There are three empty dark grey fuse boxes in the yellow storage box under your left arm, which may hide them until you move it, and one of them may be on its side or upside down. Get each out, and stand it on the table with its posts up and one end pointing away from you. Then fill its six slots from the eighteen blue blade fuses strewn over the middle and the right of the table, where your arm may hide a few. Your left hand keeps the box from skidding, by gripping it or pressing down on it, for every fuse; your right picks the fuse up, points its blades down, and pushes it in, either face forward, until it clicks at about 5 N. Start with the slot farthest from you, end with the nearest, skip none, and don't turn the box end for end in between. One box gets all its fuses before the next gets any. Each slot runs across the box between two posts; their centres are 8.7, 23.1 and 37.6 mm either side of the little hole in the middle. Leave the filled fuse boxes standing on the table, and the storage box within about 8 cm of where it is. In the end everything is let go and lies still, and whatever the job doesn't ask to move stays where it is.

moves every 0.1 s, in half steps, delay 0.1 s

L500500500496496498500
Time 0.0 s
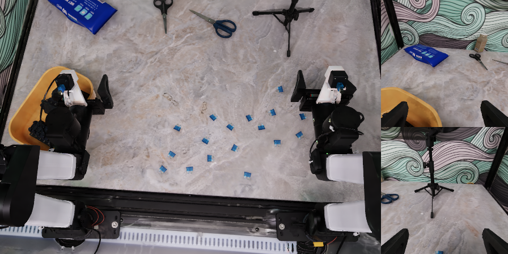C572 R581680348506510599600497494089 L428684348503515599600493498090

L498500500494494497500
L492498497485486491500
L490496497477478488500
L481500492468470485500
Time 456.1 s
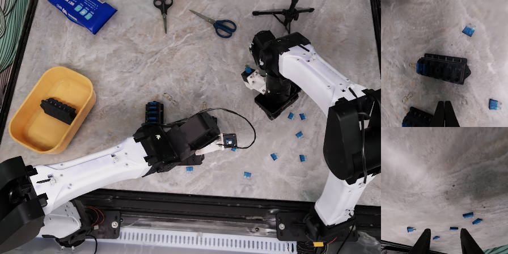C572 R558700327518597485574496567035 L501692310529589535509534406000

R560538514490440497500 L494486521446510479500
R539536508490450497500 L495498513442514480500
R526532503492460497500 L495502509440514480500
R518518496494474499500 L501498508440514478500
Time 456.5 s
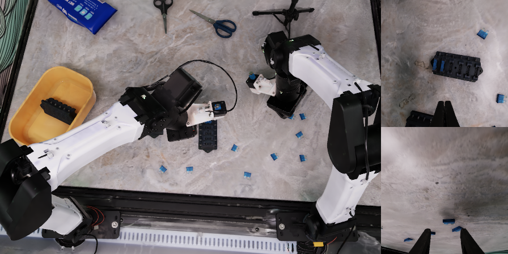C572 R565705330522597487556499583035 L498690320536592516515511402000

R514510495496484498500 L509496509441514476500
R511506493496492498500 L523502512441512474500
R511504491496494498500 L533506511439512474500
R513504491 L542510514439510474500
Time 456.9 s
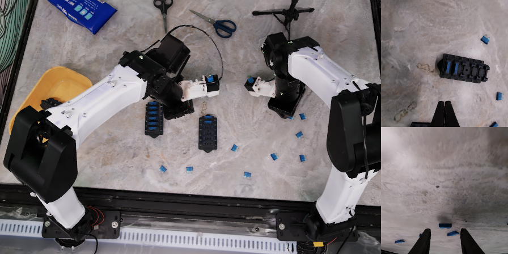C572 R566706331523597488549499587035 L498692329544589493516485402000

R511504491 L546510516439508472500
R511504491 L532500495452508479500
R507502493 L527500485456506480500
R504500496 L526498479460506482500
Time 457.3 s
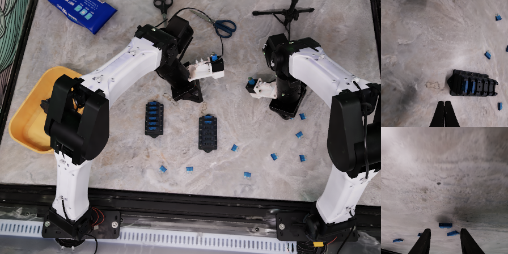C572 R567707330524596487548500588035 L504697337551582474513463408000

L524494484468504483500
L520508476475504486500
L513510467479504488500
L515508468483504488500
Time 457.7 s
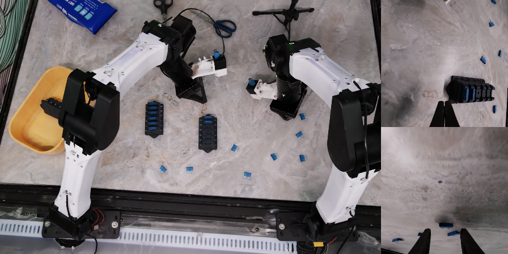C572 R567707330524596486547501588035 L507699337554577466511453412000

L515514468485504489500
L513518471487504491500
L513518473487502491500
L514512475489502491500
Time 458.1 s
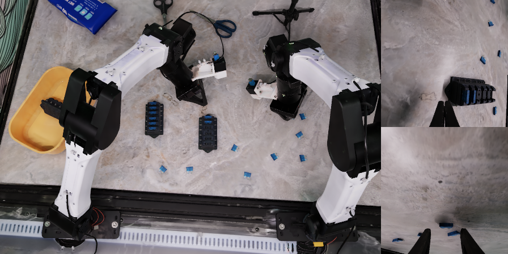C572 R567707330524596486547501588035 L507702336555576464511451413000

L515512472489502491500
L515510470489502491500
L515508470489504491500
L515502472489504491500
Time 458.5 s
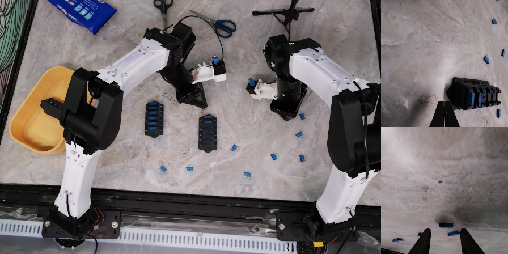C572 R567707330524596486547501588035 L507705335555575464511451414000

L514496477489502491500
L514496475489502491500
L512496475489502493500
L512494475489504493500
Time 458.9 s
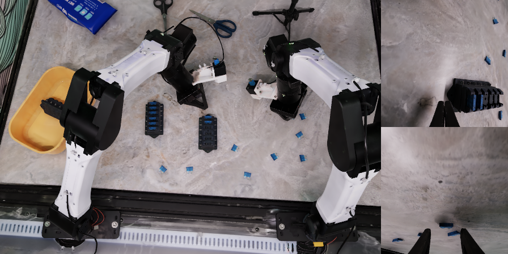C572 R567707330524596486547501588035 L507705335555575464511451414000

L512492477489504491500
L510494479489504493500
L504496481491502495500
L501500486494502499500
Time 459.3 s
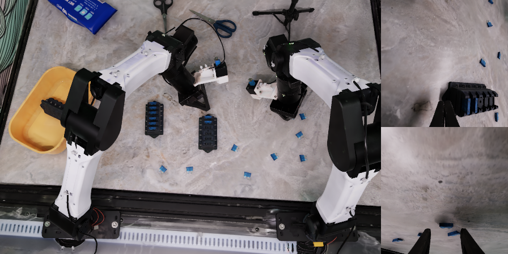C572 R567707330524596486547501588035 L509704334557573462509448415000

L497504492
hold
hold
hold
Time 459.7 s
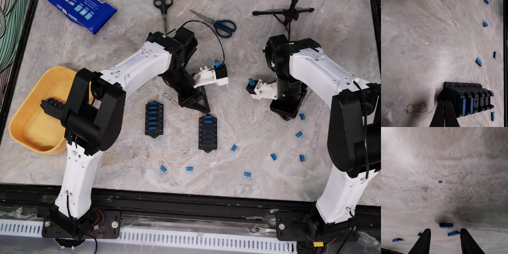C572 R567707330524596486547501588035 L509704332557571460508446416000

hold
hold
hold
hold
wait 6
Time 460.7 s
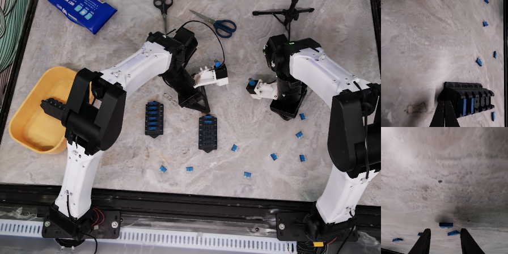C572 R567707330524596487547501588035 L509704332557571460508446416000

hold
R500502500 L500500500
R500504500 L502500496500500500500
R502510500 L505500493498500498500
R504514500 L507502491
R502516502 L509504489496502498500
R501516506 L509504487494502497500
R499516508 L509508487494500499500
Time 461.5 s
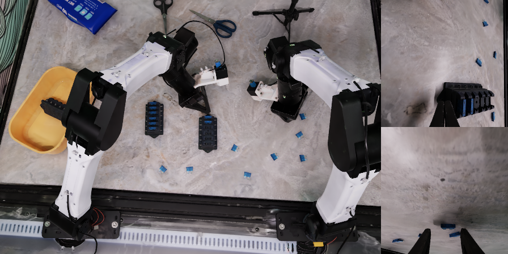C572 R568708329524596486548501588035 L509705332557571459507446416000

R499514506 L507506489494500497500
R499514506 L507506489494500497500
R499512506 L505508489494500499500
R499510506 L505512489492500499500
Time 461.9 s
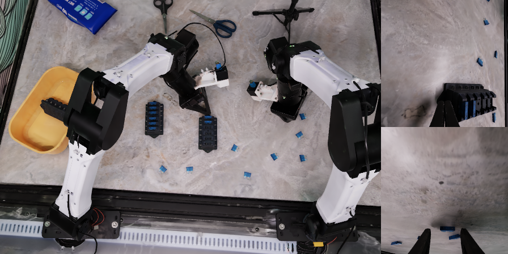C572 R568708329524596486548501588035 L509706331557571458508445417000

R498510504 L505510489494500499500
R498510504 L505510489494500499500
R498510504 L505506489494500499500
R500510502 L505504491
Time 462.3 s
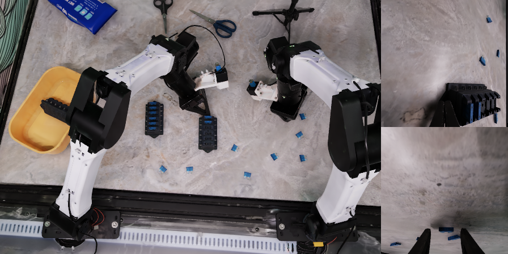C572 R568709330524596487548500588035 L509708331556571457508444418000

R500508500 L505504491
R500508498 L505504491
R502508498 L503504492
R500504498 L503504492
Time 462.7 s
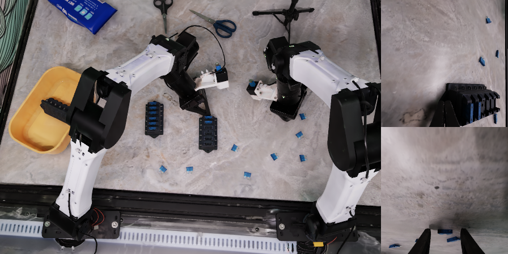C572 R568709330524596487548500588035 L509708331557570457508443418000

L503504492
L499512494498500502500
L494518497499500506500
L492518497
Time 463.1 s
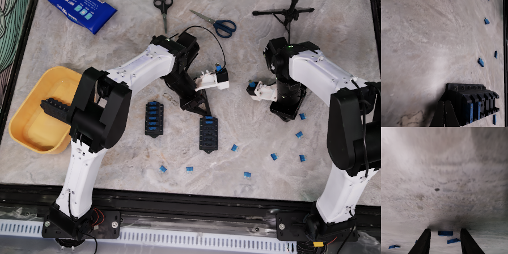C572 R568710330524596487548500588035 L510708330557569456507442419000

L490524499501500508500
L486528499501500510500
L484534500501500512500
L484534500501500512500
L480538502503500514500
L478544502504500516500
L478544502504500516500
L478544502504500516500
L478542502504500516500
L478542502502500516500
L478542502502500516500
L478542502504500516500
L478542500504500516500
L478542500504500516500
L478542500504500516500
R502500500500502500472 L478542502504500516500
R500500500500502500472 L478542500504500516500
R500500500500502500487 L478542500504500516500
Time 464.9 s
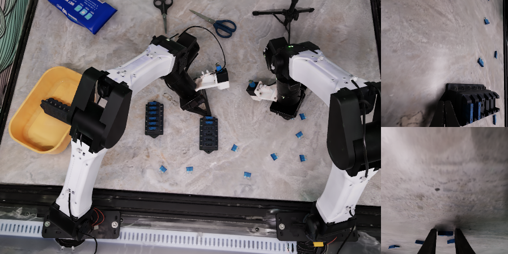C572 R568710330524596487548500588019 L510708330557569456507442419000

R500500500500502500491 L478542502504500516500
R500500500500500500491 L478542502504500516500
R500500500500500500491 L478542500502500516500
R498494500504504502490 L478542500504500516500
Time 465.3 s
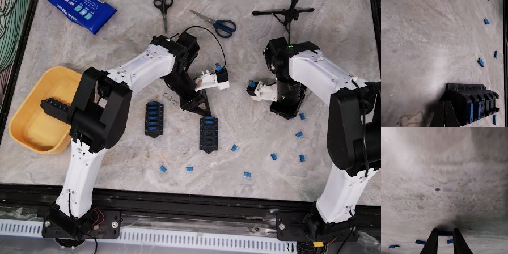C572 R568710330524596487548500588017 L510708330557569456507442419000

R498488500508506503490 L478542502504500516500
R492472497519512510490 L478542500504500516500
R487454495530520515490 L478542500504500516500
R476438496540526520490 L478542500502500516500
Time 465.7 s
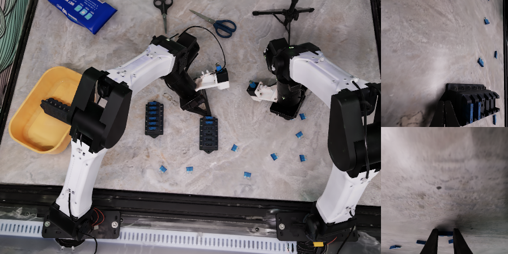C572 R568709328523597488549500587017 L510708330557569456507442419000

R462428506549530525490 L478542502504500516500
R448434505551530527490 L478542500504500516500
R440440502549532529490 L478542500504500516500
R425446497549532529490 L478542500502500516500
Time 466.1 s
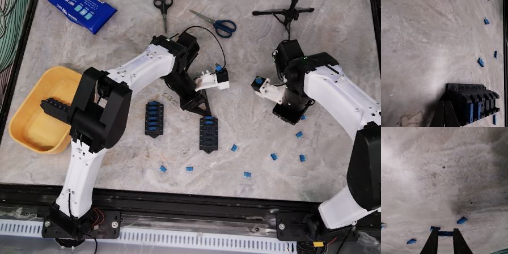C572 R565700326514599504560489579017 L510708330557569456507442419000

R421448498551532531490 L478542502504500516500
R417448496551534531490 L480542500504500516500
R413448499553536533490 L478542500504500516500
R410450503553538533490 L478542500504500516500
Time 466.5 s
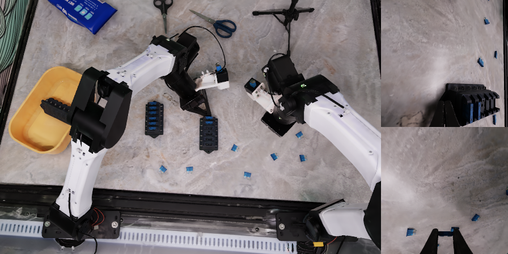C572 R554694320505598521570481569017 L510708330557569456507442419000

R412452503555540533490 L478542502504500516500
R414452504555542533490 L478542500504500516500
R416452506558544534490 L478542500504500516500
R417450510558544536490 L478542500504500516500
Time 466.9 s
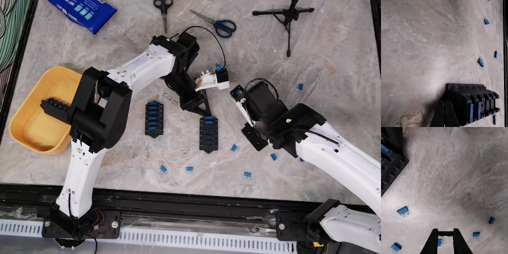C572 R540690315499592539579477556017 L510708330557569456507442419000

R417450512560546538490 L478542500504500516500
R421450514560546540490 L478542500504500516500
R423452516560546542490 L478542502504500516500
R430460519558546542490 L478542502504500516500
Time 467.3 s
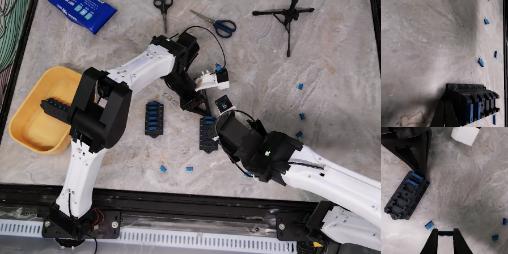C572 R527687311496581559588475540017 L510708330557569456507442419000

R434464521558546542490 L478542502504500516500
R442464522558546542490 L478542500502500516500
R446462523561544544490 L478542500504500516500
R454462527561542546490 L478542500504500516500
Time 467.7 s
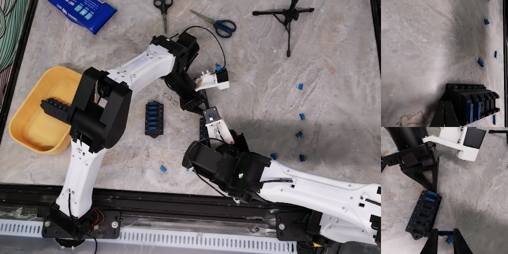C572 R518688310499566575595477521017 L510708330557569456507442419000

R461462530561540546490 L478542502504500516500
R471468533552534543490 L478542502504500516500
R479476532546530540490 L478542502504500516500
R487486531535522533490 L478542500504500516500
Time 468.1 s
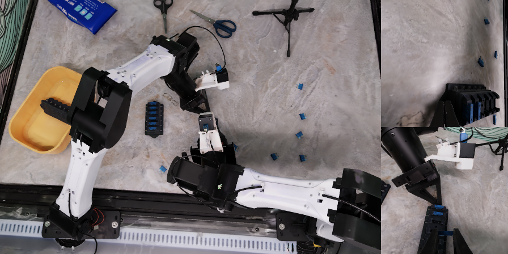C572 R512689313505549587599484504017 L510708330557569456507442419000

R491494527527514527490 L478542500504500516500
R494492521520510522490 L478542500504500516500
R492490519516508521490 L478542500502500516500
R494490519516506519490 L478542500504500516500
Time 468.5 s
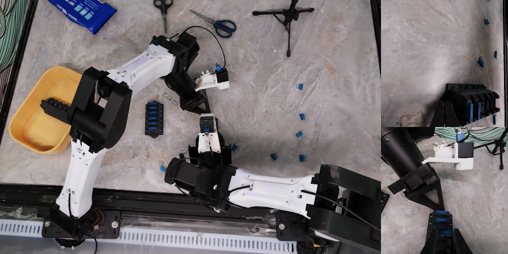C572 R511692315506543590600490498017 L510708330557569456507442419000

R498494518514506515490 L478542502504500516500
R500496516513506513490 L478542502504500516500
R498496516513506511490 L478542502504500516500
R499490514513506511490 L478542500504500516500
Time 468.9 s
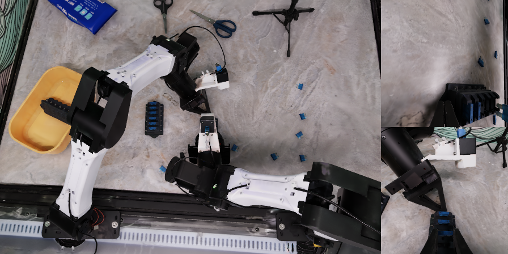C572 R511694316505542590600493498017 L510708330557569456507442419000

R501490512511506511490 L478542500504500516500
R501488512511504511490 L478542500504500516500
R501488510511504511490 L478542502504500516500
R501488510511504509490 L478542500502500516500
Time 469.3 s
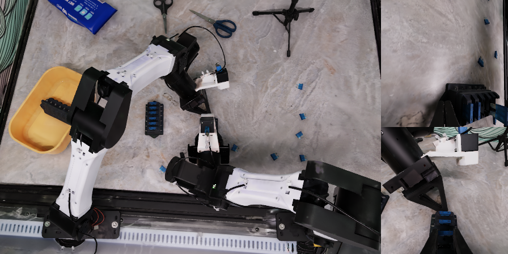C572 R510696316505542591600494497017 L510708330557569456507442419000

R499484510511506509490 L478542500504500516500
R499482510511506509490 L478542500504500516500
R501482510511506509490 L478542502504500516500
R499478510511506509490 L478542502504500516500
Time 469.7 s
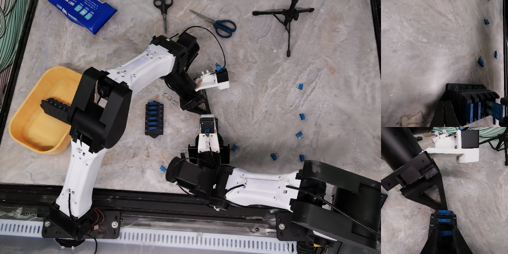C572 R511697317505542591600494497017 L510708330557569456507442419000

R499480508511504509490 L478542500504500516500
R501484506507504507490 L478542502504500516500
R500490504505502506490 L478542500504500516500
R502494502 L478542500504500516500
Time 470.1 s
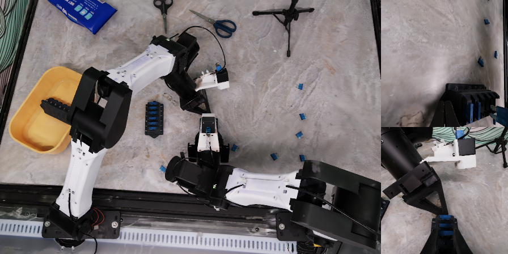C572 R510695318506538592600497495017 L510708330557569456507442419000

R502496500 L478542500504500516500
L478542500504500516500
L478542502504500516500
R500496500 L478542502503500514500
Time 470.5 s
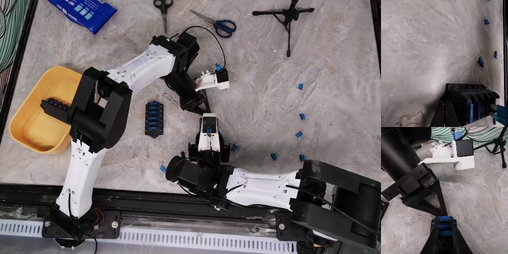C572 R511695318506538592600497495017 L510708330557569456507442419000

R498496500 L478542500504500516500
L478542500504500516500
L478542500504500516500
L478542502504500516500
L478542502504500516500
R498502500 L478542502503500514500
R496504500 L478542500504500516500
R496508498 L478542500504500516500
R498514498498498498490 L478542502504500516500
R498516498498498496490 L478542500504500516500
R500522498497498494490 L478542500504500516500
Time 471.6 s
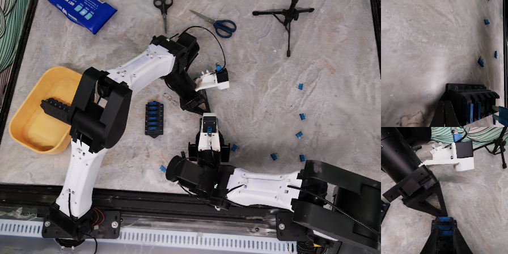C572 R511694318505537593600498495017 L510708330557569456507442419000

R500526498495498494490 L478542502503500514500
R500530498495498492490 L478542502504500516500
R500534498493498493490 L478542502504500516500
R502536498491498493490 L478542500502500516500
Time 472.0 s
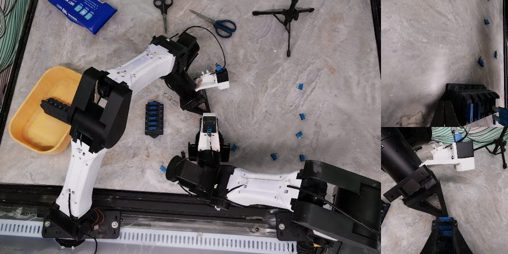C572 R510695318505537593600498495017 L510708330557569456507442419000

R500536498491498493490 L478542500504500516500
R500534496491498493490 L478542502504500516500
R500532496493498493490 L478542502504500516500
R498528496493498495490 L478542500504500516500
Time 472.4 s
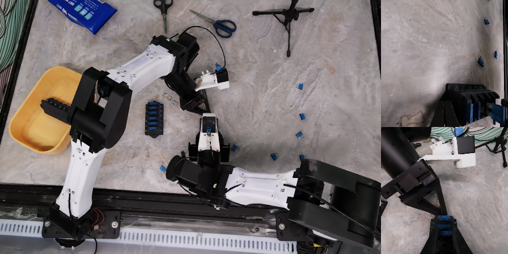C572 R511696318506538592600496495017 L510708330557569456507442419000

R498526496493498495490 L478542502504500516500
R498526496493498495490 L478542500504500516500
R498526496493498495490 L478542502504500516500
R498520496496498496490 L478542500504500516500
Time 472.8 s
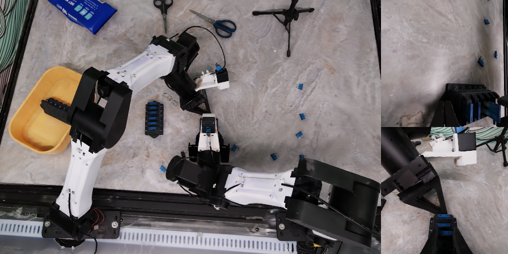C572 R511698318506539592600495495017 L510708330557569456507442419000

R498510498 L478542502503500514500
R498508498 L478542502504500516500
R498506498 L478542500504500516500
R498506498 L478542500504500516500
R498506498 L478542502504500516500
R498506498 L478542502504500516500
R498506498 L478542500504500516500
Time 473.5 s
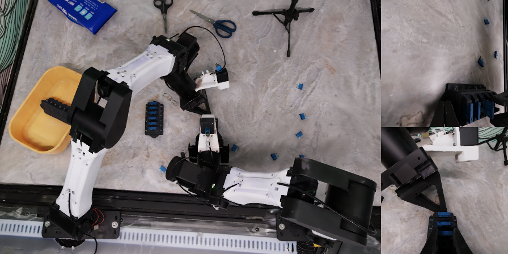C572 R511699318506540592600494496017 L510708330557569456507442419000

L478542500504500516500
L478542502504500516500
L478542502504500516500
R500500500500500500504 L478542502504500516500
R498498502502500504500 L478542502504500516500
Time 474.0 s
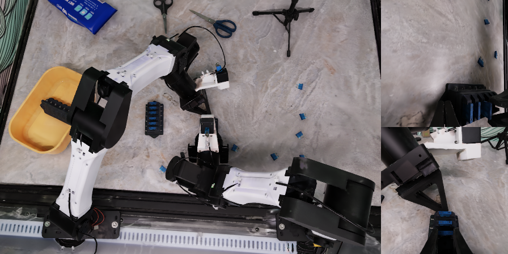C572 R510699318506540591600494496017 L510708330557569456507442419000

R496496502505502506514 L478542500504500516500
R492494505507502507500 L478542500504500516500
R494490505507502507508 L478542502504500516500
R495480507509504509500 L478542502504500516500
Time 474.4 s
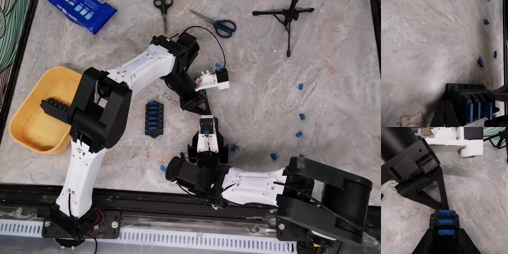C572 R510700318506541591600494496029 L510708330557569456507442419000

R495458507509504511500 L478542502504500516500
R495440507509504513500 L478542500504500516500
R498424504507504511500 L478542502504500516500
R500410504507504509500 L478542502504500516500
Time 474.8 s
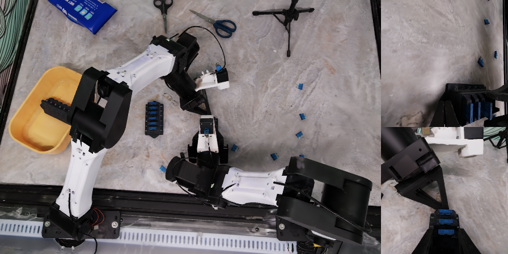C572 R510700318506541591600494496029 L510708330557569456507442419000

R514420501499504508500 L486514503505500508500
R534440495490504505500 L497484506508500501500
R547458489484504504500 L503458510512500495500
R567468485476504504500 L501452512513500493500
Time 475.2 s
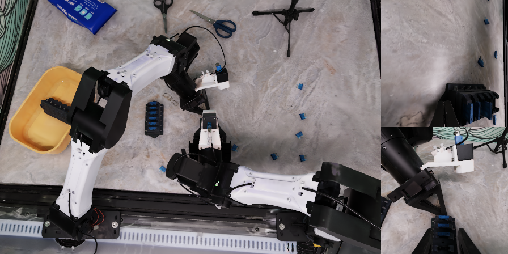C572 R512691317505544590600496497029 L510708330557569456507442419000

R582476480468504503500 L499446514515500492500
R580484480470504503500 L500444516517500490500
R584492476466504501500 L496430520521500490500
R585498469462502500500 L492420525525500487500
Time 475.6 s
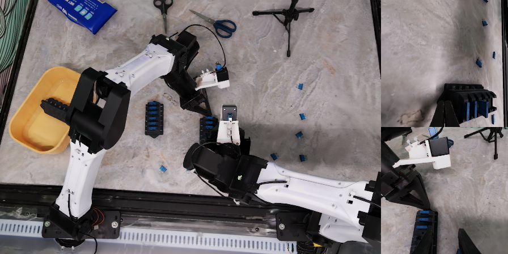C572 R522687315505558582600497496029 L510706331558569457506443418000

R578498472466502499500 L490422523523500488500
R580496472462500500500 L485422512527502493500
R581498470456498498500 L476428504532502499500
R572498475449496497500 L467436489543502508500
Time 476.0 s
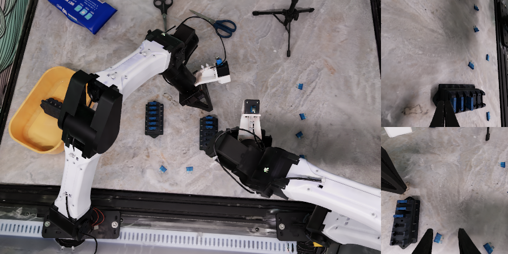C572 R534688311506573568600498493029 L510699331560570461503449414000

R554496479446494499500 L466442481554502513500
R527490487446492501500 L466454479562502516500
R515490490446490503500 L476462480564502518500
R513496491446490501500 L478472484566500520500
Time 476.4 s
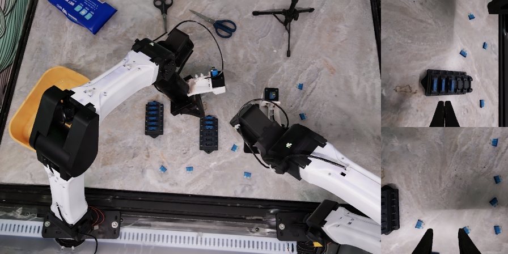C572 R543688310508589545599496491029 L505693324553580473503466406000

R515496490446490501500 L477478490566498520500
R515494490446490503500 L475478494568496517500
R515490490448490503500 L476474496568494517500
R513490487456490502500 L482474498570494515500
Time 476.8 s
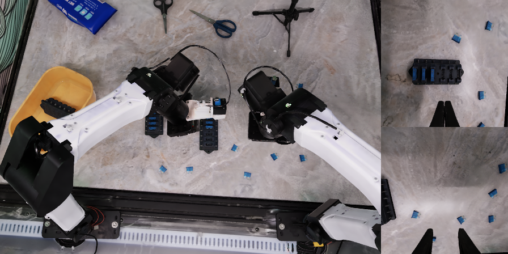C572 R546688311507598517600495492029 L501693314542590491500490401000

R511488485466490501500 L490474497570492515500
R509488485478492502500 L501484492570492513500
R507486489490494501500 L513488489570490513500
R505486493 L523492488569488511500
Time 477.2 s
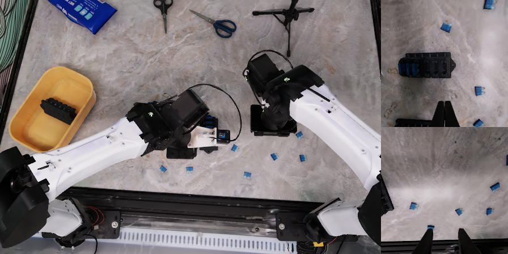C572 R546688310505600500600495495029 L500694305531594514494516402000

R504486500 L531490489569486507500
R504486504 L532492499565486504500
R504486504 L529494509558484500500
R504488504 L516494524544482496500
